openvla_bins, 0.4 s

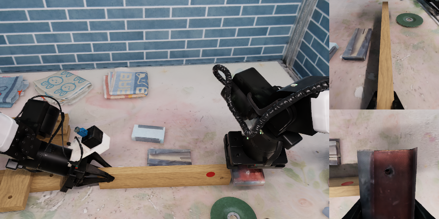R 171 110 590, -1 47 88, 100 -1 1, 62. L -124 143 611, 86 35 37, 6 67 -74, 18. Camera 561, 3 -75 -66

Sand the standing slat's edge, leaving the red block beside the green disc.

127 129 129 128 128 127 59 128 128 128 128 128 128 0
